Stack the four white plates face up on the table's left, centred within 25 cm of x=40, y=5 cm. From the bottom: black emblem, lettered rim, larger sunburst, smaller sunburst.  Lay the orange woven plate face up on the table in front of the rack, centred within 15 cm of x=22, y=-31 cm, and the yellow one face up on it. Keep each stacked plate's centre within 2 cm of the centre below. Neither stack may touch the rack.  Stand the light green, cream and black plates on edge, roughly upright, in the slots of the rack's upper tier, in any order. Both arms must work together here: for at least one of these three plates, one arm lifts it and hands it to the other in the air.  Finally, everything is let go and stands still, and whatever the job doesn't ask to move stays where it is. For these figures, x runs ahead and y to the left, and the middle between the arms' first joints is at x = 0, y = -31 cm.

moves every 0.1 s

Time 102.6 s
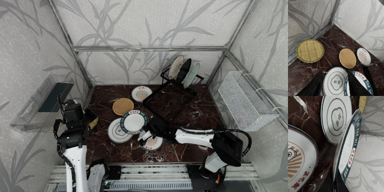C550 R499699346437561548449421534005 L424651346479556580580462547047

R448494494501481505495
R458494493500484505495
R460496492500483505495
R459499492500482505495
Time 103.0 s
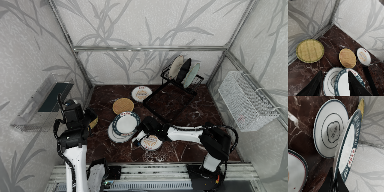C550 R485700345430560537445420526005 L424651346479556580580462547047

R454501492500481504495
R466499491499485504495
R479505491499489503495
R490509493499493503495
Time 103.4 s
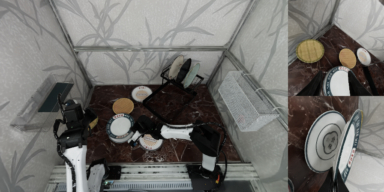C550 R477702344426560530443420520005 L424651346479556580580462547047

R492514496499495503495
R493515496499496502495
R494513495499496502495
R495510495499496502495
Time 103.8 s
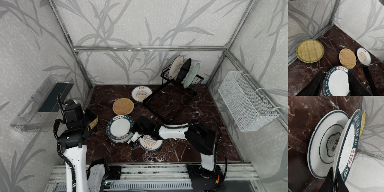C550 R475708345426561529442421519005 L424651346479556580580462547047

R496509495499496503495
R497510494499496502495
R497511494499496502495
R498513493499496501495
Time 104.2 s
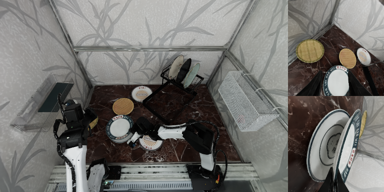C550 R474709345426560529443420519005 L424651346479556580580462547047

R499512493498497501495
R500509493498497501495
R500506493498497501495
R500504493498497502495
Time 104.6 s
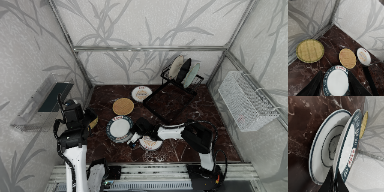C550 R474711345426560529443420518005 L424651346479556580580462547047

R501505493498497501495
R501505493498497501495
R500504494498497501495
R499502495498497501495
